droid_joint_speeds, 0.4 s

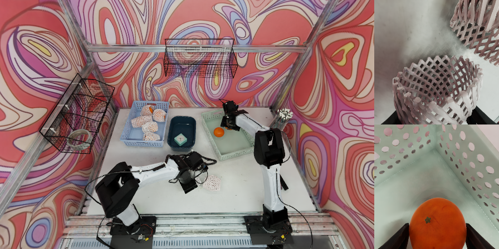R joints 14 133 108 -40 18 31, 544 -217 52, 48 -19 -85, -36 -93 0, 66. L joints -55 92 56 -43 0 10, 181 58 42, 10 -14 -99, -89 -45 -2, 68. Camera -130 63 885, 63 0 -77, -1 -100 0

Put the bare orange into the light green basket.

[0.00, 0.00, 0.01, 0.00, 0.00, 0.00, 0.33, 0.00, 0.00, 0.00, 0.00, 0.00, 0.00, 0.36]
